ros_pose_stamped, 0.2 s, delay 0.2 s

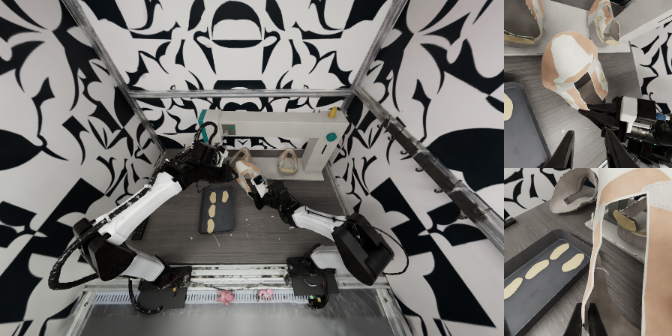R 305 -67 132, 58 69 -42, 70 -69 -16, 5. L 320 9 259, 33 -63 -70, -28 -77 57, 29. Camera -71 -41 802, 62 -5 -78, -7 -100 1
right_pose: {position: {x: 0.3046, y: -0.0671, z: 0.1325}, orientation: {x: -0.794, y: -0.286, z: -0.465, w: 0.268}}
right_gripper: {position: 0.0045}
left_pose: {position: {x: 0.3199, y: 0.0085, z: 0.2588}, orientation: {x: 0.919, y: -0.078, z: 0.209, w: 0.326}}
left_gripper: {position: 0.0286}

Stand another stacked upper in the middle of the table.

right_pose: {position: {x: 0.2994, y: -0.0754, z: 0.1432}, orientation: {x: -0.833, y: -0.147, z: -0.450, w: 0.285}}
right_gripper: {position: 0.0000}
left_pose: {position: {x: 0.3220, y: 0.0355, z: 0.2000}, orientation: {x: 0.967, y: -0.062, z: 0.133, w: 0.206}}
left_gripper: {position: 0.0333}
